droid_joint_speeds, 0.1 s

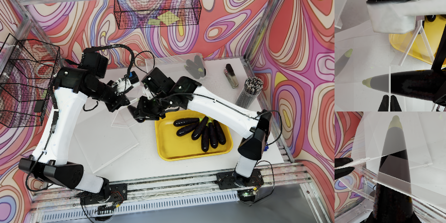R joints 53 103 107 -56 -22 58, 226 100 264, 4 68 -73, 6 -73 -68, 35. L joints -19 89 106 -86 21 43, 279 146 291, 20 -45 -87, -91 -42 1, 1. Camera -114 14 865, 50 -3 -86, -10 -99 -3

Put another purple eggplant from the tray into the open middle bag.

[0.00, -0.01, -0.02, 0.01, 0.00, 0.00, 0.76, 0.00, 0.00, 0.00, 0.00, 0.00, 0.00, 1.00]
